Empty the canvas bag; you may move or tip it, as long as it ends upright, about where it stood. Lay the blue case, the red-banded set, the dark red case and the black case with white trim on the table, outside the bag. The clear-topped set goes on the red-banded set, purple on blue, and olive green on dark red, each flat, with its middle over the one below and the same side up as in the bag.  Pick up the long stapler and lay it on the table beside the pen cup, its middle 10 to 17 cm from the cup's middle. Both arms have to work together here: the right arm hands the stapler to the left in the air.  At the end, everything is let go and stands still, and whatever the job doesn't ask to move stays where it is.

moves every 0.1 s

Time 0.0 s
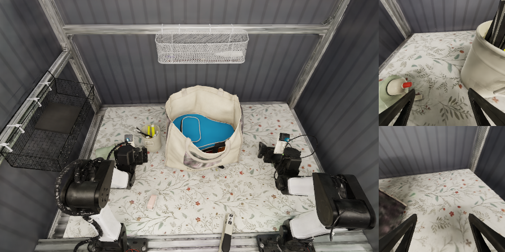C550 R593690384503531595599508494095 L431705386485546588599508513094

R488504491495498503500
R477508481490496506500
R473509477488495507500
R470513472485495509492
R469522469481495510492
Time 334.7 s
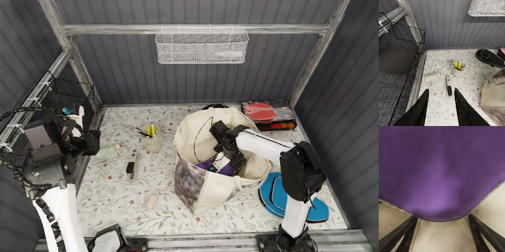C550 R545702370516596524435492576094 L422627350498552585600500502044

R507512490494500496500
R506509493496500497500
R497493505503500501500
R495490507504500502500
R495490507504500502500
R495490507504500502500
R495491507504500502500
R495491507504500502500
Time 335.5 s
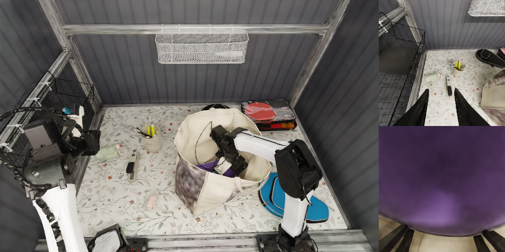C550 R548707366521597515435502576094 L422627350498552585600500502044

R495491507504500502500
R496492507504500502500
R496493507504500502500
R496494506504500502500
R497496505503500502500
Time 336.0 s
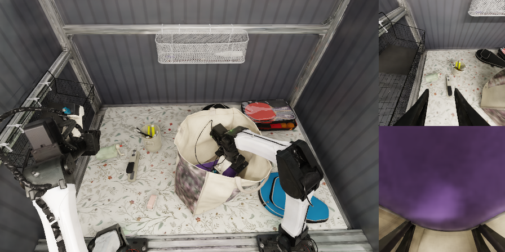C550 R548705366520597517435500576094 L422627350498552585600500502044

R498499505
R498501504
R498501503
R498501502
R499501502
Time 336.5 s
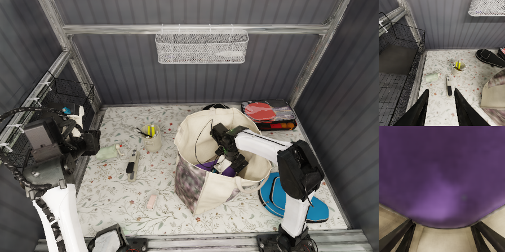C550 R547704367519597518435499576094 L422627350498552585600500502044

R499501502
hold
hold
hold
hold
R500501500500500500460
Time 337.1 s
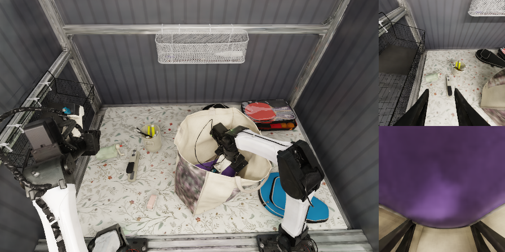C550 R547704367518597519435498576089 L422627350498552585600500502044

R500501500500500500460
R501501499500500500460
R501501499500500500460
R501501499500500500460
R501494499500503499490
R502486500500505498490
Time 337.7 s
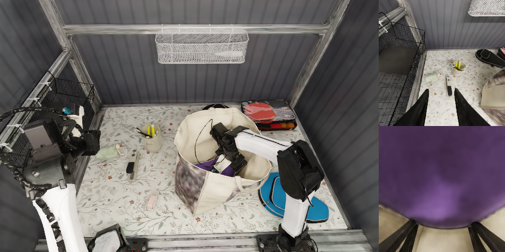C550 R547704368518596519436497576085 L422627350498552585600500502044

R502482500501507498490
R503482500500507498490
R504488496499506498490
R505491494498505498490
R505496493498504498490
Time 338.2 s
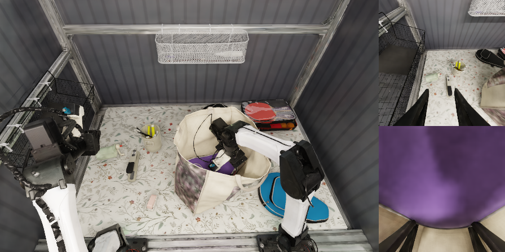C550 R547699370519596521440495580085 L422627350498552585600500502044

R504497493498503498490
R504498494498502498490
R503498495498502498490
R502498495
R502498495
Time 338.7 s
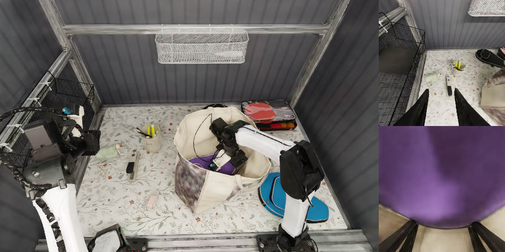C550 R547698369521596520442496581085 L422627350498552585600500502044

R502499495
R501500496
R500500498
hold
hold
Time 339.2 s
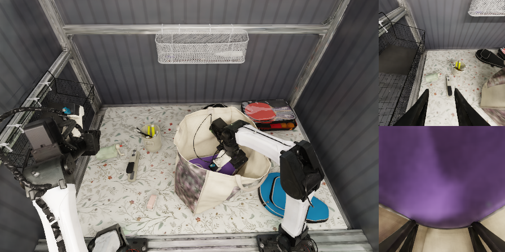C550 R548698368522596518442498582085 L422627350498552585600500502044

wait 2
R495486505504498502490
R490470510507496503490
R487456513511494503490
R488446512513493503490
R490441508515494503490
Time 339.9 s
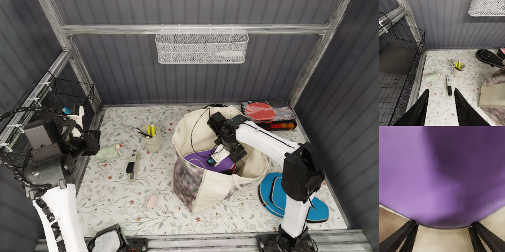C550 R544687372520594528439490578085 L422627350498552585600500502044

R492439504516494502490
R495439502518495501490
R496440501519495499490
R498440502520496498490
R499439502520496498490
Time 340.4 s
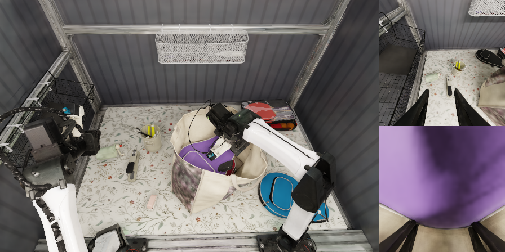C550 R542666372519586548433475570085 L422627350498552585600500502044

R501438501520497498490
R502438500520497498490
R504437499520498499490
R505437498519498501490
R509438499517499505490
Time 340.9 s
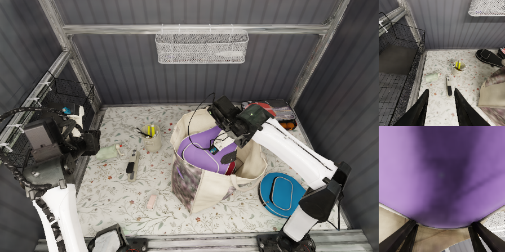C550 R541645371519573565430463561085 L422627350498552585600500502044

R513440499515499508490
R519443500512499513490
R523446501509500518490
R528450502505500522490
R527454501503498525490
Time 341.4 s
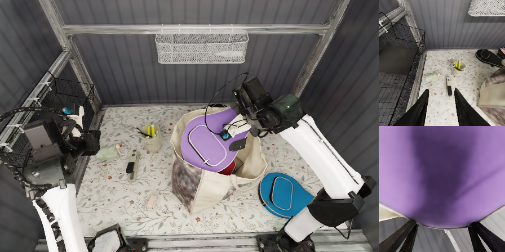C550 R550625372508568573440445558085 L422627350498552585600500502044

R528462497501496525490
R527468493500494525490
R528473489499492523490
R527476486499491522490
R514482488500490517490
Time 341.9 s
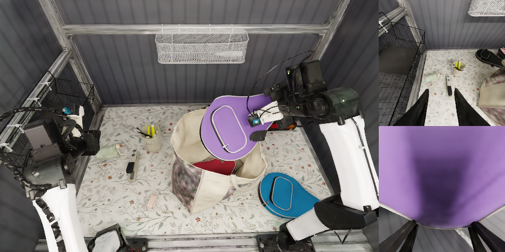C550 R568615370493570571458434562084 L422627350498552585600500502044

R513485488500491516490
R517487489500493515490
R516488492501495513490
R520491492502498511490
R521495492501500510490
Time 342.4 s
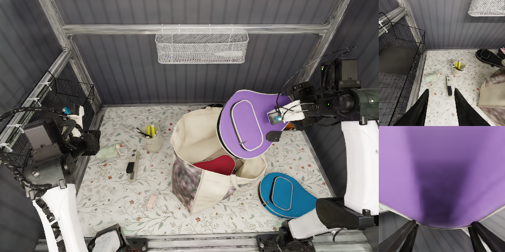C550 R577614367483572567466432565084 L422627350498552585600500502044

R523496494501502509490
R527501495500506507490
R527505496499508507490
R530507497499509506490
R534509497499511505490
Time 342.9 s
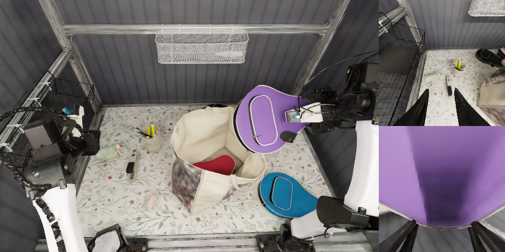C550 R593617364489575566483433573084 L422627350498552585600500502044

R534510497499512505490
R533510497499512504490
R533511495499512504490
R533513493498512504490
R533515492498512504490
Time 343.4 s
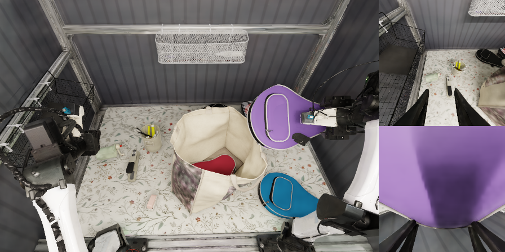C550 R609623361500579561501439579084 L422627350498552585600500502044

R532516490497512503490
R532518488497512502490
R533518486496512501490
R523512490498508500490
R524512489498508499490
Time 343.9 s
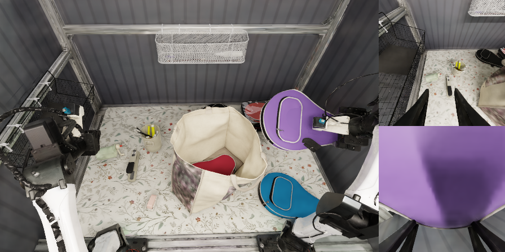C550 R621631355506585553517447583084 L422627350498552585600500502044

R526517487497509499490
R533523482495512499490
R526515489497509498490
R523516488497508496490
R522520486496508496490
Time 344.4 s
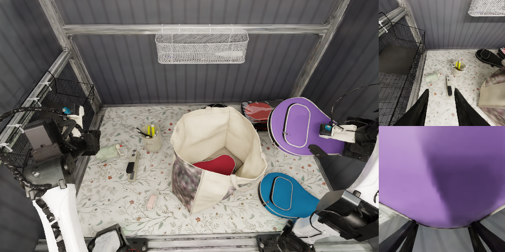C550 R629639349511590543529455585084 L422627350498552585600500502044

R524528481493510497490
R522530479492510496490
R518532478492509495490
R515533476492508494490
R512522483496506494490
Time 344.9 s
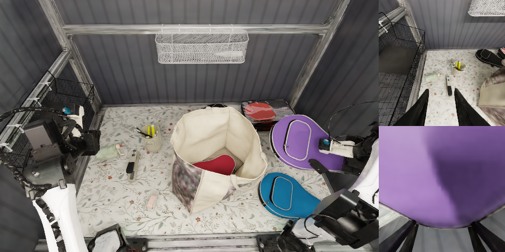C550 R634653339516595527538469587084 L422627350498552585600500502044

R512522484496506494490
R511526484495506494490
R510534478492507495490
R509526483494507496490
R509526483495507496490
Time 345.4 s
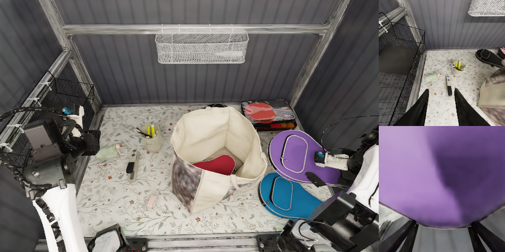C550 R635664331520597514542478588084 L422627350498552585600500502044

R507528483495506495490
R505536478493506496490
R505527483495505496490
R505527484495505496490
R504530484495505496490
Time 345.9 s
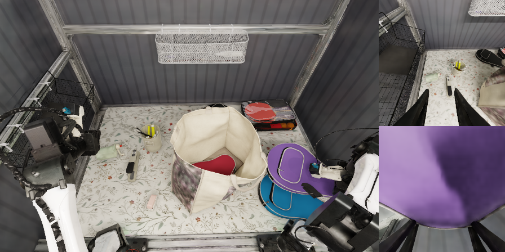C550 R635676324522598503546487588084 L422627350498552585600500502044

R501536480494505497490
R502529483495505497490
R504524486496504497490
R504520489498504496490
R503521489498503497490
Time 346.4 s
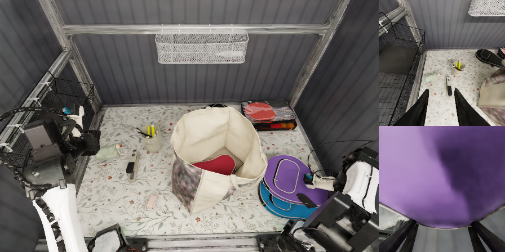C550 R634687319522597495548494587084 L422627350498552585600500502044

R502518489498503498490
R503515491498503498490
R502512493499502498490
R501512493499502498490
R501512493
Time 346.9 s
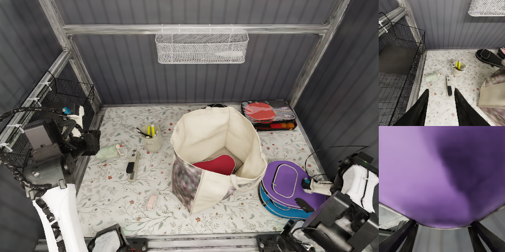C550 R634692316523597490550497587084 L422627350498552585600500502044

R501511493499502499490
R501511493
R501509494499502499490
R500508495
R500506496
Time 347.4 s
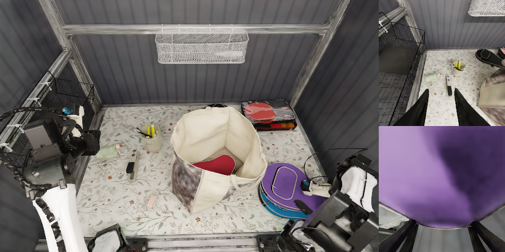C550 R634694315523597489550498586084 L422627350498552585600500502044

R500506496
R499506496
R499506496
R500504497
hold
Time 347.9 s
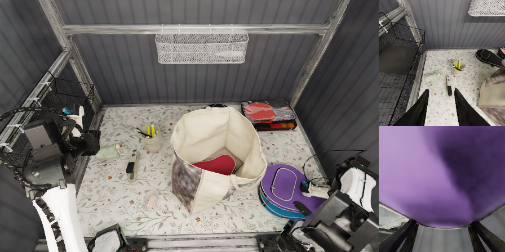C550 R634696314523597488551499586084 L422627350498552585600500502044

hold
hold
hold
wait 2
R500507499
R501513499
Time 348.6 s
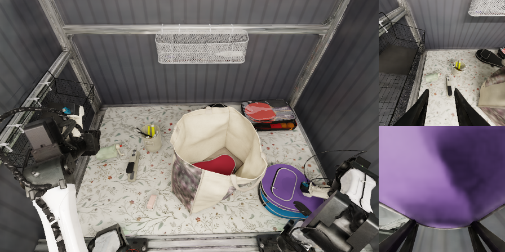C550 R634697313523597488552498586084 L422627350498552585600500502044

R502518499
R504519500
R504514502
R504513502
R504511503
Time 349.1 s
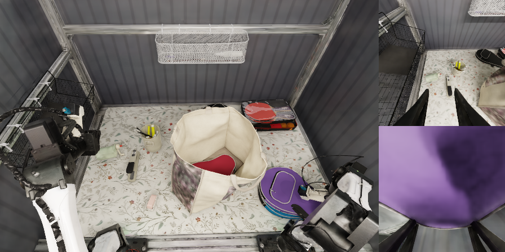C550 R634702312523597488553497585084 L422627350498552585600500502044

R504512502
R503510501
R503510501
R502510501
R501510501
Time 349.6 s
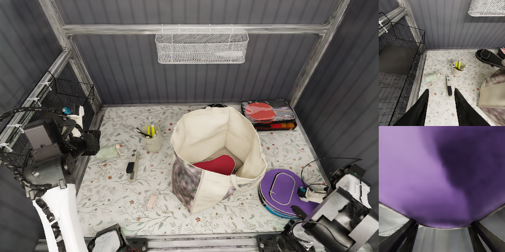C550 R635706312524596489553497585084 L422627350498552585600500502044

R501509501
R502508502
R501506501
R500505501
R500503501
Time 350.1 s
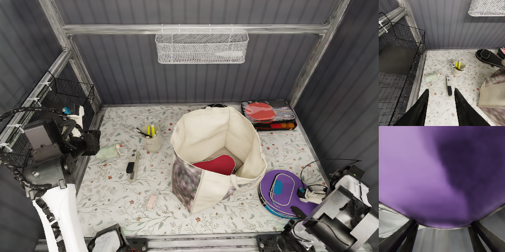C550 R636707312524596489553496585084 L422627350498552585600500502044

R500503501
R499503500
R499503500
R499502500
R499502500
hold
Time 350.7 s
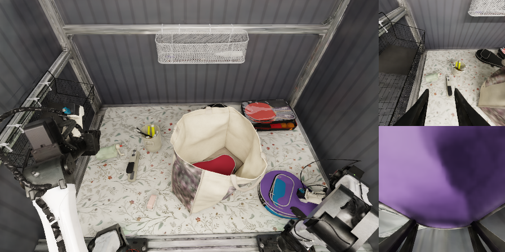C550 R636708312524596488552498585084 L422627350498552585600500502044

hold
hold
R500500500500500500514
R500500500500500500511
R500500500500500500510
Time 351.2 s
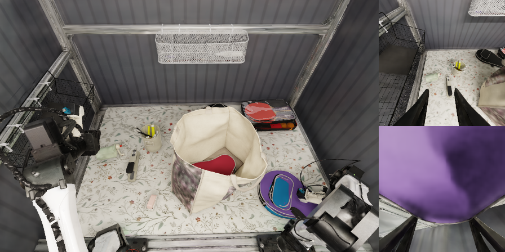C550 R636708312524596488551498586093 L422627350498552585600500502044

hold
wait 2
R500489500
R500477500
R498464506501499500500
R497455512503497498500
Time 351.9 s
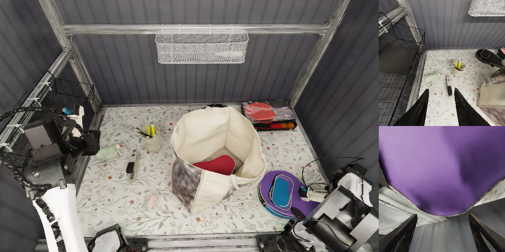C550 R636702313524596489551497586094 L422627350498552585600500502044

R491452521505494498500
R483452527505491500500
R478451536507488500500
R476449542508487500500
R472448544509487500500
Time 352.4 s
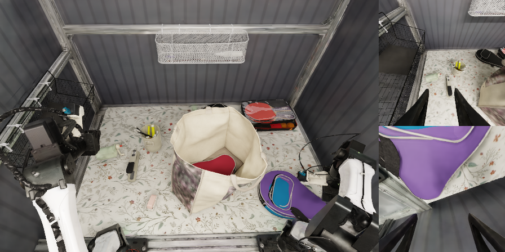C550 R631684328529596502535488593094 L422627350498552585600500502044

R471448543510487500500
R469449539510487501500
R467450536510487501500
R463449533511487501500
R460448531511487501500
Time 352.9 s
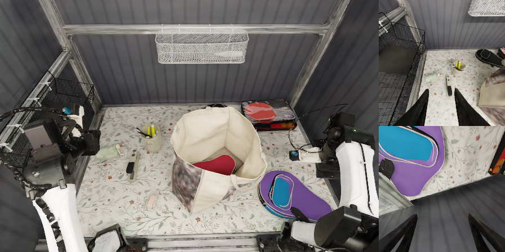C550 R619663345529593522513474596094 L422627350498552585600500502044

R458447528512487501500
R458447527512487502500
R456448523512487502500
R453450521512486502500
R449452517513486503500
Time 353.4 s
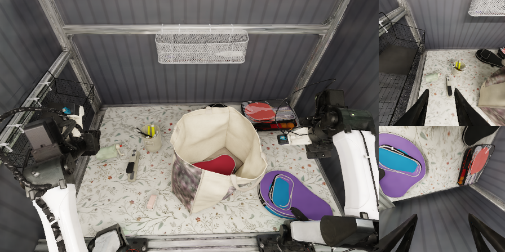C550 R602643356521588542491459591094 L422627350498552585600500502044

R447453513514485503500
R446454510514486503500
R445454510514486503500
R450462509512488504500
R457470507510491504500
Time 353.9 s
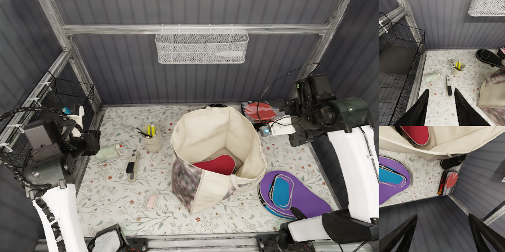C550 R578627360505581559471445578094 L422627350498552585600500502044

R462476505508493503500
R460480504507493504500
R458483503506493505500
R457486502506493506500
R456487502505494506500
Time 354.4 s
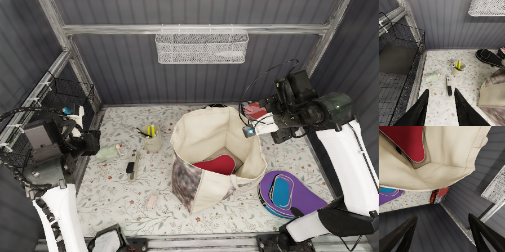C550 R561623360493579561461442571094 L422627350498552585600500502044

R456488503505494507500
R454488504505494508500
R468489503505497507500
R466488504506497507500
R462487505506496508500
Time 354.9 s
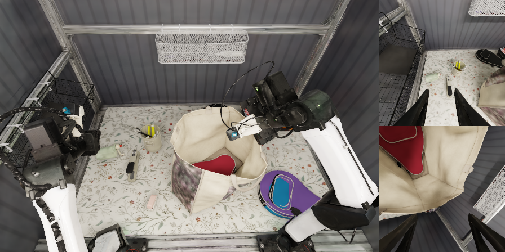C550 R546624360485579559456441567094 L422627350498552585600500502044

R454486505506494509500
R453494508504493508500
R454501509503494507500
R465513511500496503500
R474523513498498500500
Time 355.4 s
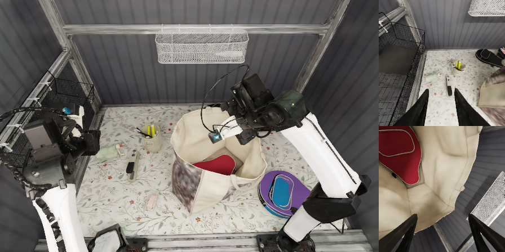C550 R532628361479580557450441564094 L422627350498552585600500502044

R486533515496500497500
R491536516495500496500
R494526514497500497500
R496525514498500497500
R498528514498500496500
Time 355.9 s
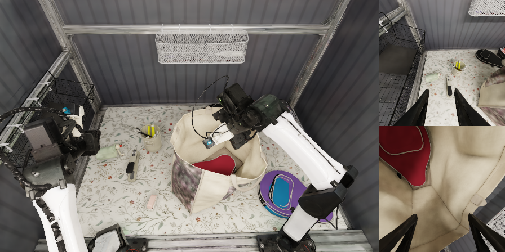C550 R532643365487587548445453569094 L422627350498552585600500502044

R498525512498500497500
R500528513497500496500
R500531513497500496500
R500527511498500496500
R501531511497500496500
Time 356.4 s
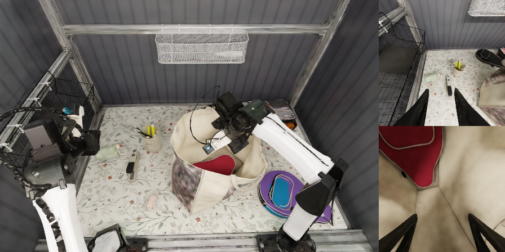C550 R534657367496591541441465573094 L422627350498552585600500502044

R502532512497500495500
R502528511498500496500
R503531511497500495500
R504534511497500495500
R503527510498500496500
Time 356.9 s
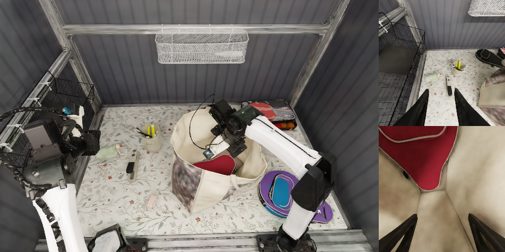C550 R537670369503594533439475575094 L422627350498552585600500502044

R505531509498500495500
R506532508498500495500
R505524507499500496500
R507527507499500495500
R508529507499500495500
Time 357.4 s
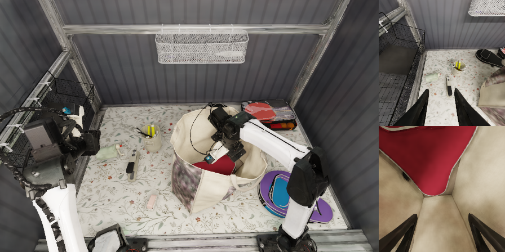C550 R539682370509596528438483576094 L422627350498552585600500502044

R507523506499500496500
R507525506498500495500
R506522507499499496500
R507523505499499495500
R506518504499500496500
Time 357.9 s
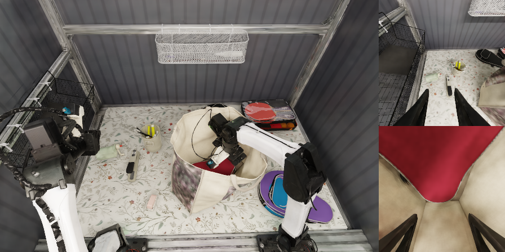C550 R543692370514596523437491577094 L422627350498552585600500502044

R504514505500500497500
R504512505501500497500
R504513504500500497500
R504513504500500497500
R504511504500500497500
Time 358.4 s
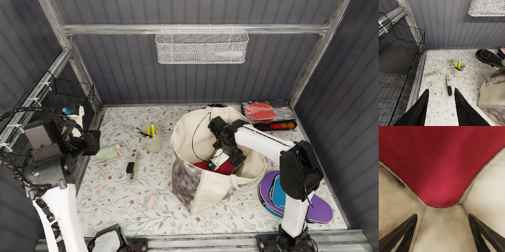C550 R544697371516596522437493577094 L422627350498552585600500502044

R504507503
R503507503500500497500
R504509503
R504509502
R503507502
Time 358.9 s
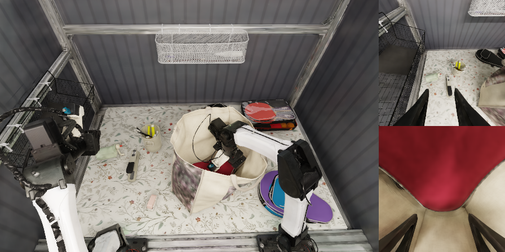C550 R545700371518596521436495577094 L422627350498552585600500502044

R502504502
R502503502
R503503502
R503503502
R502503501
R502503500
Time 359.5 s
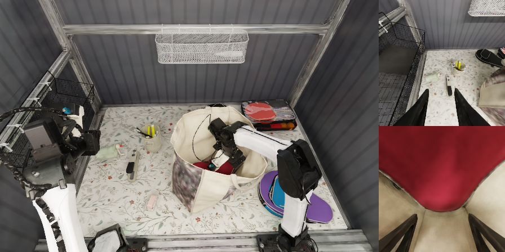C550 R545700371518596522436494577094 L422627350498552585600500502044

R502502499
R502502499
R502501498
R502501498
R502501498
R502501498
R502501498
R502501498
R501501498
R503505503499499498500
R506508508500497497500
R506510510501497496500
R507513509500497497500
